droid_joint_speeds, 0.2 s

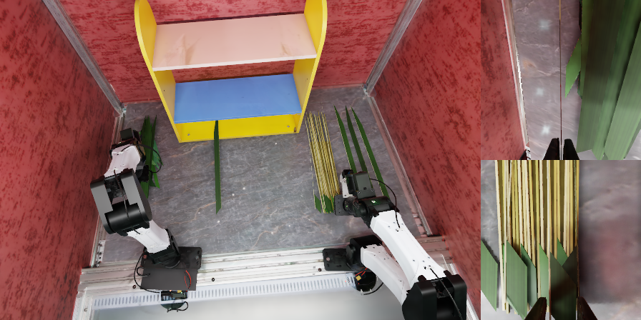R joints 11 48 24 -44 3 8, 182 -284 45, 39 0 -92, 3 -100 2, 21. L joints 21 93 59 -50 -25 13, 250 476 64, -7 43 -90, 13 -89 -43, 2. Camera -150 47 968, 48 3 -88, 1 -100 -2

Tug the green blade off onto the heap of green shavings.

[-0.01, 0.05, 0.01, 0.01, -0.01, 0.00, 1.00, -0.01, 0.00, 0.00, 0.00, -0.01, -0.02, 1.00]
